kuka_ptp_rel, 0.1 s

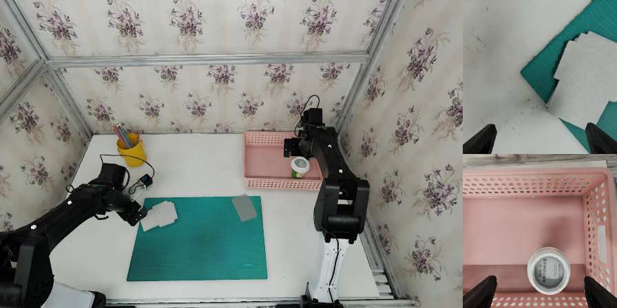R joints -5 119 105 -48 0 0, 514 -338 139, 49 -3 -87, -8 -100 -1, 87. L joints -7 87 54 -35 3 37, 331 256 76, 37 -10 -92, -65 -73 -19, 87. Camera -115 -77 881, 64 0 -76, -1 -100 0

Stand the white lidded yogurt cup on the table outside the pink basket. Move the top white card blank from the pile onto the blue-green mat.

R: PTP_REL {A1 -0.01, A2 -0.15, A3 -0.31, A4 0.11, A5 -0.09, A6 0.08}
L: PTP_REL {A1 -1.21, A2 1.96, A3 2.59, A4 -3.80, A5 -0.66, A6 1.68}
